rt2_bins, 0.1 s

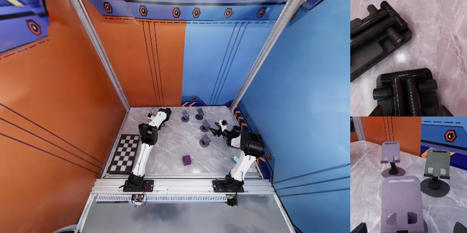R 439 -282 97, 71 69 -12, 70 -72 -3, 81. L 499 261 41, 17 67 -72, 97 -26 -2, 53. Camera -114 55 885, 64 0 -76, 0 -100 0

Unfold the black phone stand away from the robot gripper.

0 128 127 128 128 127 128 32 128 128 128 128 128 128 110
